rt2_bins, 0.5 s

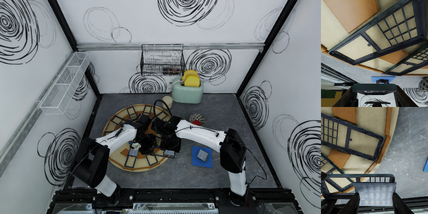R 216 17 109, 0 1 -100, -17 -99 -1, 51. L 226 104 88, -9 -47 -88, 99 -16 -1, 53. Camera -123 66 885, 64 0 -77, 0 -100 0

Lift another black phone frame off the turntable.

0 126 128 122 128 128 128 132 128 128 127 128 128 128 141
